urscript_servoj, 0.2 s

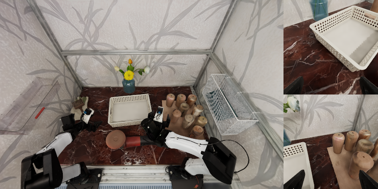R joints 50 77 38 1 69 34, 310 -176 197, 91 -36 -22, -37 -93 2, 93. L joints 17 75 30 1 46 33, 328 274 127, 68 -55 -48, -62 -78 1, 95. Camera -91 -45 878, 64 -1 -76, -4 -100 -1
servoj([0.8813, 1.3452, 0.6649, 0.0206, 1.1969, 0.6021]) # right
rq_move(5) # right
servoj([0.2921, 1.3087, 0.5314, 0.0166, 0.7980, 0.5796]) # left
rq_move(0) # left

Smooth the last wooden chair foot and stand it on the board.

servoj([0.8795, 1.3401, 0.6676, 0.0305, 1.1919, 0.6111]) # right
rq_move(1) # right
